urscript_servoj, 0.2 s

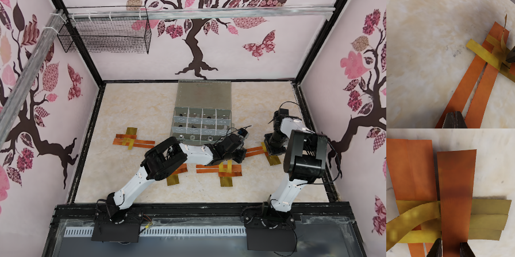R joints -9 104 63 -50 0 68, 299 -351 32, -2 0 -100, -97 -23 2, 16. L joints -60 138 91 11 0 -23, 310 -234 16, 40 -69 -60, -68 -67 31, 0. Camera -180 -25 995, 53 3 -85, 3 -100 -2
servoj([-0.1511, 1.8229, 1.1016, -0.8796, 0.0016, 1.1798]) # right
rq_move(209) # right
servoj([-1.0480, 2.4115, 1.5806, 0.1969, -0.0033, -0.4069]) # left
rq_move(255) # left

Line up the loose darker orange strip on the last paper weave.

servoj([-0.1557, 1.8392, 1.1010, -0.8527, 0.0022, 1.1581]) # right
rq_move(227) # right
servoj([-1.0460, 2.4208, 1.5801, 0.1599, -0.0046, -0.4020]) # left
